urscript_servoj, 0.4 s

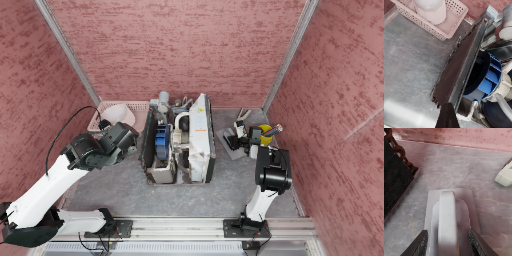R joints -10 105 51 15 -30 -14, 459 -305 67, 75 35 -56, 37 -93 -9, 54. L joints -47 72 94 -84 -33 -72, 235 186 320, 65 9 -75, 44 -85 28, 0. Camera -121 -68 885, 62 0 -79, 0 -100 0
servoj([-0.1804, 1.8299, 0.8944, 0.2623, -0.5186, -0.2470]) # right
rq_move(103) # right
servoj([-0.8154, 1.2570, 1.6416, -1.4638, -0.5682, -1.2510]) # left
rq_move(255) # left

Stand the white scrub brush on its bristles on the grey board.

servoj([-0.1975, 1.7166, 0.9146, 0.1149, -0.5356, -0.2651]) # right
rq_move(101) # right
